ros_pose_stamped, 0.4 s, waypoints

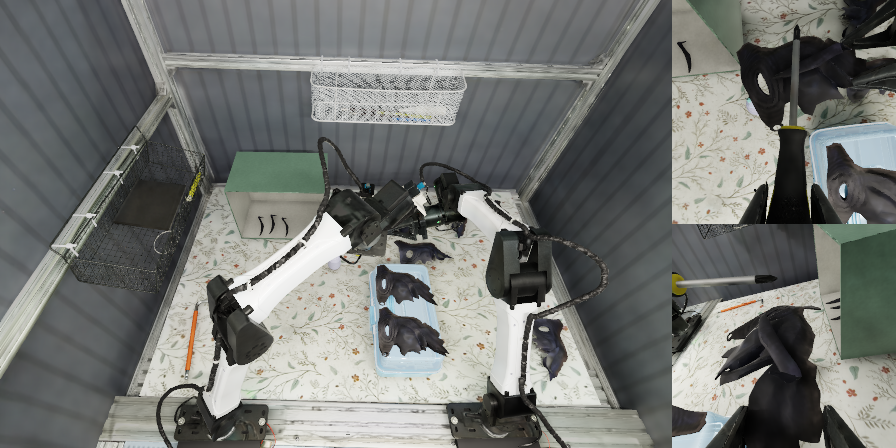R 435 -98 183, -6 96 -27, 97 -1 -24, 46. L 324 -5 263, 50 -4 -86, -13 -99 -3, 25. Camera -114 58 877, 62 -1 -78, -1 -100 1
right_pose: {position: {x: 0.4352, y: -0.0977, z: 0.1830}, orientation: {x: -0.616, y: -0.506, z: -0.355, w: 0.488}}
right_gripper: {position: 0.0457}
left_pose: {position: {x: 0.3238, y: -0.0051, z: 0.2629}, orientation: {x: 0.963, y: -0.066, z: 0.261, w: 0.002}}
left_gripper: {position: 0.0247}

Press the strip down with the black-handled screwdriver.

right_pose: {position: {x: 0.4847, y: -0.1555, z: 0.1823}, orientation: {x: -0.644, y: -0.457, z: -0.456, w: 0.410}}
right_gripper: {position: 0.0348}
left_pose: {position: {x: 0.3095, y: -0.0018, z: 0.2753}, orientation: {x: 0.942, y: -0.028, z: 0.333, w: 0.024}}
left_gripper: {position: 0.0191}
